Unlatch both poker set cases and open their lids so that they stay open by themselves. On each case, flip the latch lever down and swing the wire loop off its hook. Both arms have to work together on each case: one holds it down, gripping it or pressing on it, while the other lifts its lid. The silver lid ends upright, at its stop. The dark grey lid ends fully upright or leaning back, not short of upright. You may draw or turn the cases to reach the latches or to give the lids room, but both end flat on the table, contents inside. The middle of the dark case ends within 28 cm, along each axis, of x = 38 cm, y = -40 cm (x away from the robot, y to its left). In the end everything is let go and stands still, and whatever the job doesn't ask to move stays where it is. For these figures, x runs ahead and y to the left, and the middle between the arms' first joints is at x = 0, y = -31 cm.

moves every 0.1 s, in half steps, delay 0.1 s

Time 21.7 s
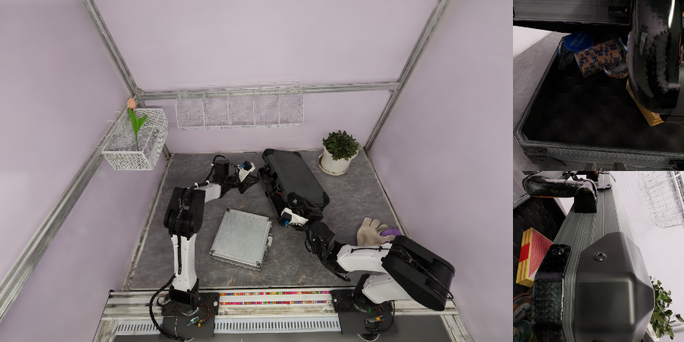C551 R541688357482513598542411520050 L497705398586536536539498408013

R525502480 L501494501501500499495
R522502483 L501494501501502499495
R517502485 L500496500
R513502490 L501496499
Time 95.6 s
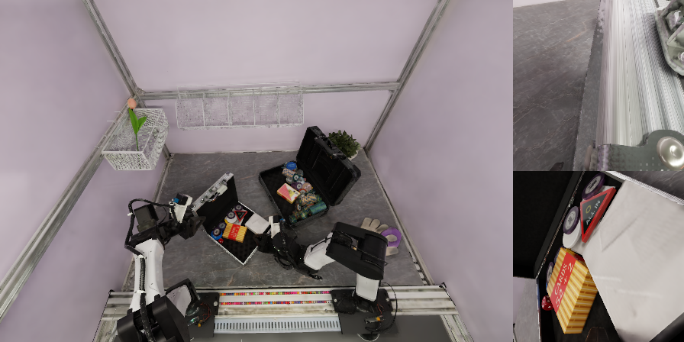C551 R491716332425542552557580518000 L442686340556554563582477448062

R490478510497504483500 L499444501541528517500
R500450506498504490500 L493432490547530520500
R504424501 L490418493556534523500
R506418500506502506500 L492414506563536524500
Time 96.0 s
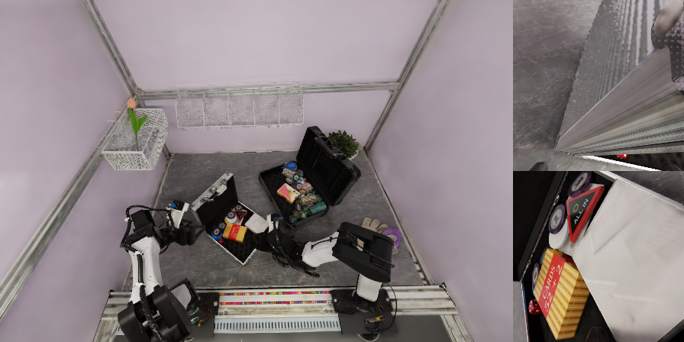C551 R492717332431552551566574513000 L439690333555561557583465457074

R500400500510500515500 L483402512567536525500
R494382500515500525500 L472394512570534525500
R487384505516500529540 L471400519573530525500
R478392512518500531540 L481412526571530527500
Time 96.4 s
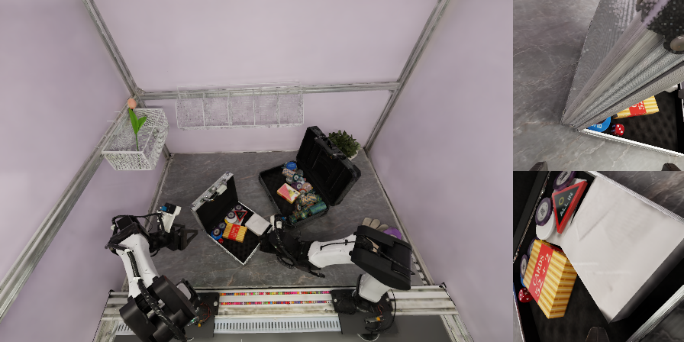C551 R497715330436559549571569511008 L434685328555562556583464458074

R473410516516500529534 L491428533571530527500
R472416518515500528511 L487430540570528528500
R469414518516500529506 L477430544571524530500
R469410518518500531500 L477432547570522531500
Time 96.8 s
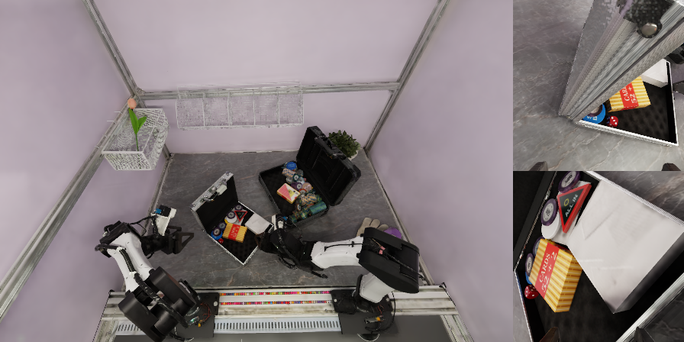C551 R497713329436559549571569511050 L433683325558560555581463455074

R469414518516500529500 L480434550570520531500
R471422516515500528500 L486438553570520531500
R475444515510500521500 L484438554569520532500
R480462512507500515500 L483440556569520532500
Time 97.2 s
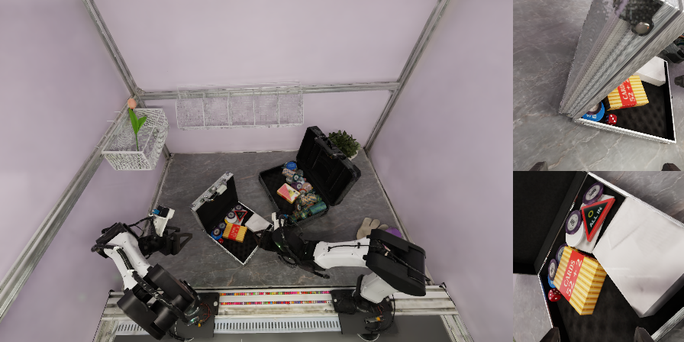C551 R496707330431552551566574514050 L432683324559560555581462454074

R486472509506500511500 L483440556569520532500
R492482506504500507500 L484444554566518530500
R494492503 L487454546559516526500
L488464538549514522500
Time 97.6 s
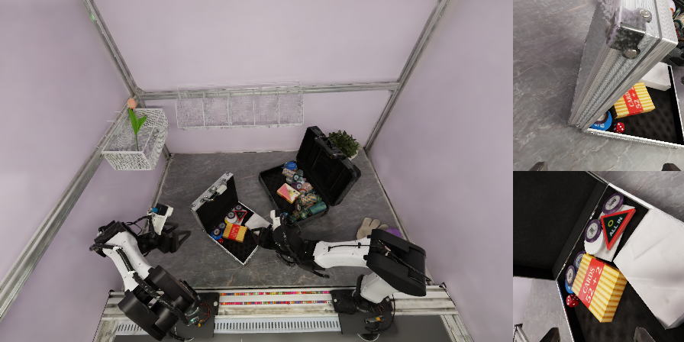C551 R493703331429546553562577516050 L431679326557557560581472449074

L489472531540510516500
R503506500 L491480524530508512500
R503506500 L495488517520504508500
R503506500 L496494510511502505500
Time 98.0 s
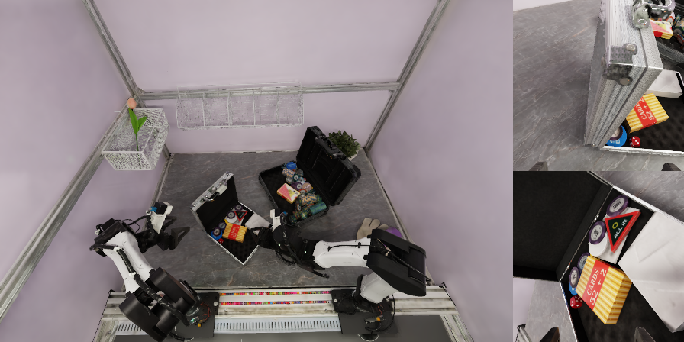C551 R493702331428545553561578517050 L430676330556550565580486442074

R501506499 L499498504
R501506499
R501506499 L500504497
R503506500 L501504496
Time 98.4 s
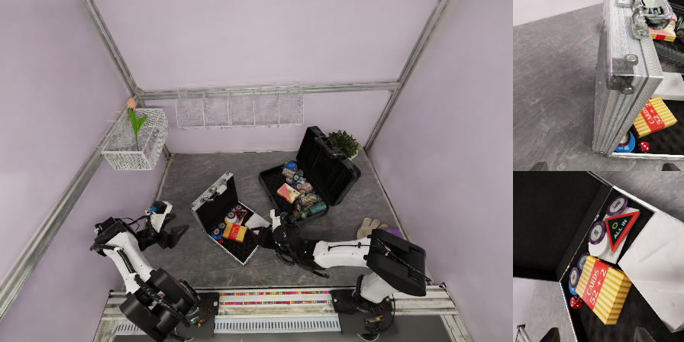C551 R493702331428545553561578517050 L430675331556548568580491440074

R503506500 L501504496
R501506499 L501504496
R501506499 L501504496
R501506499 L503504497
R503506500 L503504497
R501506499 L501504499
R501506499 L500504497
R501506499 L500504497
R501504499 L500504497
R501504499 L501504499
R501504499 L500504500
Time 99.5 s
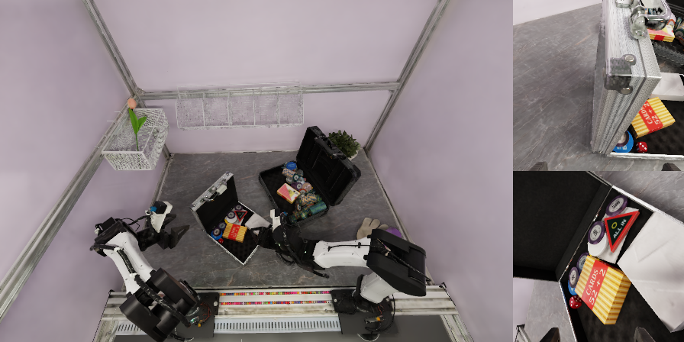C551 R493702331428545553561577517050 L430675331556548567580490440074

L500504500
hold
hold
hold
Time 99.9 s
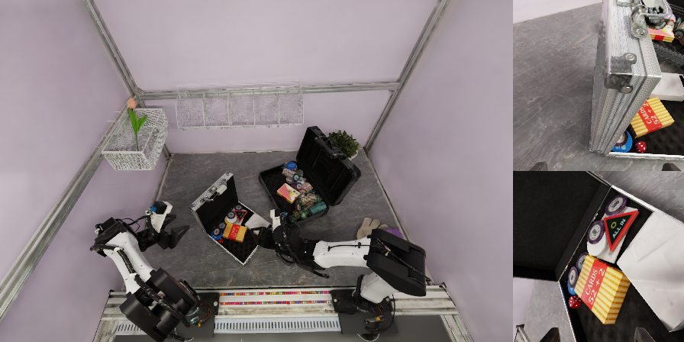C551 R493702331428546553561577516050 L430675331556549567580489441074

hold
hold
hold
hold
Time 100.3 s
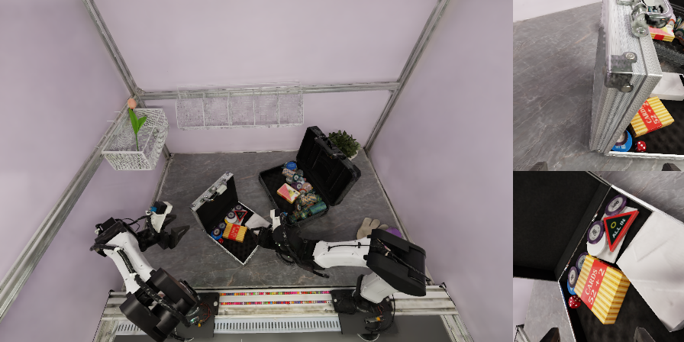C551 R493702331428546553561577516050 L430675331556549567580489441074

done
